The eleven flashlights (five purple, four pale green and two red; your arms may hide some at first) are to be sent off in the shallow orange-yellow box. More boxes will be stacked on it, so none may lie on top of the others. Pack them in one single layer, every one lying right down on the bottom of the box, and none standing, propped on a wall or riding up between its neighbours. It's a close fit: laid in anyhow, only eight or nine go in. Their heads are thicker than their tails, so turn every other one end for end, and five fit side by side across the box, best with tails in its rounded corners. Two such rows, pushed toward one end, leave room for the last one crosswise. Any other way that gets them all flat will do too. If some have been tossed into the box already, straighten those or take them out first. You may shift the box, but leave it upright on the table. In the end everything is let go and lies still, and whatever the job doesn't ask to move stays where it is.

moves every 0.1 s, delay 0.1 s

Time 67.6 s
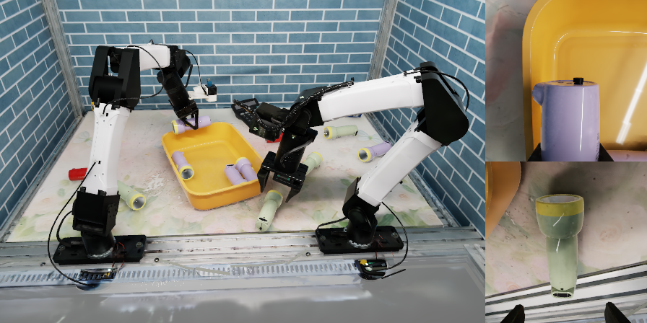C535 R518643421480598506592521467061 L459641503533594511540496408036

R500498501 L513469494507505493490
L513469494507505493490
L513469494507505494490
L511470496506504494490
L508477498505502496490
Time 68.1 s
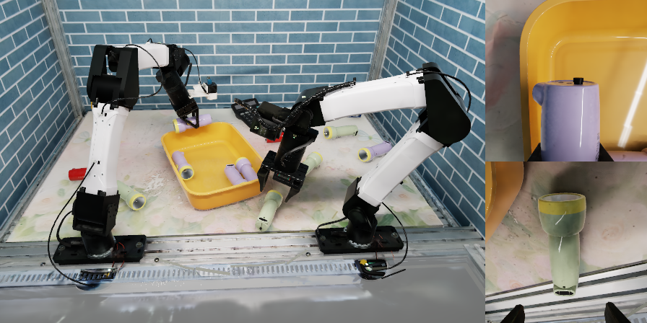C535 R518643420479597506592522467061 L461637502537592513537498407036

L505487498503502498490
L503497499
L501502500
L499503500
L499503500
